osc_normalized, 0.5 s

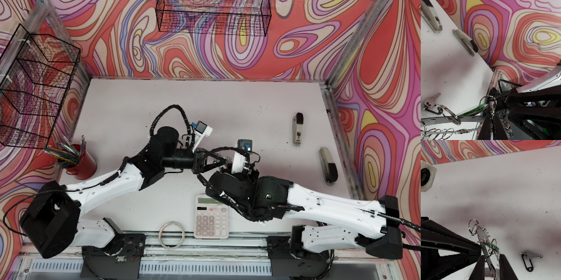R 194 -72 243, 81 14 -56, 3 -98 -19, 13. L 211 -40 225, 5 -98 -22, -59 -20 78, 1. Camera -123 -5 932, 50 0 -87, 1 -100 1

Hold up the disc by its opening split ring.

[-0.007, 0.000, -0.005, 0.000, 0.000, 0.000, 0.71, -0.002, 0.002, 0.000, 0.000, 0.000, 0.000, 1.00]
